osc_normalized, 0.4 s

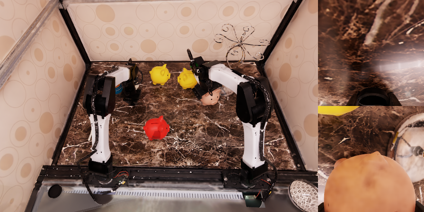R 430 -179 81, 31 -28 -91, 39 -83 38, 91. L 402 229 14, -1 0 -100, -16 -99 0, 33. Camera -186 43 841, 56 4 -82, 3 -100 -3

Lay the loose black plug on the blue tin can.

[-0.090, 0.018, 0.285, 0.042, -0.028, -0.276, -0.67, 0.096, 0.035, 0.357, -0.032, -0.084, 0.294, 0.53]
